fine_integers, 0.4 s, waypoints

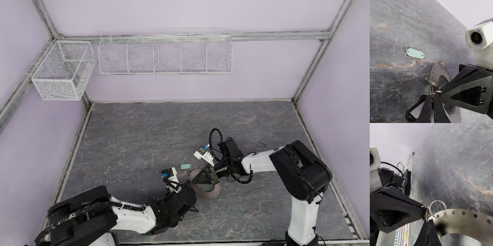R 250 13 68, -25 91 -33, 61 -12 -79, 2. L 234 45 75, 81 -32 -48, 2 -82 57, 2. Camera -119 62 871, 64 -1 -77, -2 -100 0
25012,1321,6758,-17437,-7951,-2127,189,23429,4506,7499,22981,3925,11759,188

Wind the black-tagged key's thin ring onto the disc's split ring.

25006,1427,7019,-17326,-8021,-2236,0,23530,4382,7834,22775,3875,11784,0
